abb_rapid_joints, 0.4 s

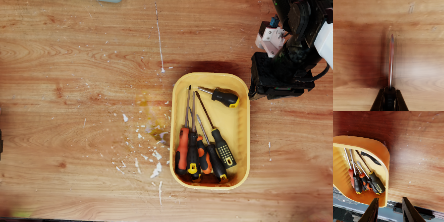R joints 15 118 99 -86 -15 8, 316 -188 114, -28 19 -94, 3 -98 -21, 32. L joints 20 76 34 -39 2 18, 207 373 24, 16 2 -99, 0 -100 -2, 15. Camera 157 0 763, 18 0 -98, 4 -100 1
T_ROB_R: MoveAbsJ [15.0,117.6,99.4,-86.2,-15.2,8.4], vmax, fine, tool0;
T_ROB_R: g_MoveTo 32.3;
T_ROB_L: MoveAbsJ [19.8,75.8,34.0,-38.6,2.4,18.5], vmax, fine, tool0;
T_ROB_L: g_MoveTo 14.9;

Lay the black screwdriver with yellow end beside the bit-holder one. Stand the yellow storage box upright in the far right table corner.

T_ROB_R: MoveAbsJ [14.8,117.3,99.1,-85.9,-15.1,8.3], vmax, fine, tool0;
T_ROB_L: MoveAbsJ [15.3,70.8,42.4,-51.9,2.7,14.3], vmax, fine, tool0;
T_ROB_L: g_MoveTo 27.5;
